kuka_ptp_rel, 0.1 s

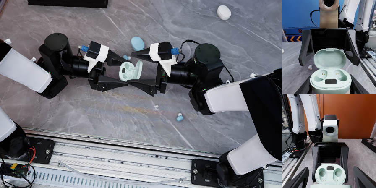R joints 30 93 25 67 -61 -3, 220 -13 167, 0 100 -1, 100 0 5, 77. L joints -28 100 23 73 62 5, 220 15 135, -1 -100 -3, -100 1 -4, 59. Camera -99 -70 701, 42 5 -91, 13 -99 0

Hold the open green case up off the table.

R: PTP_REL {A1 -2.89, A2 -2.72, A3 -0.23, A4 -3.89, A5 -2.98, A6 -1.40}
R: GRIP(77.1)
L: PTP_REL {A1 0.13, A2 -0.69, A3 -0.03, A4 -0.48, A5 0.07, A6 0.21}
L: GRIP(46.2)
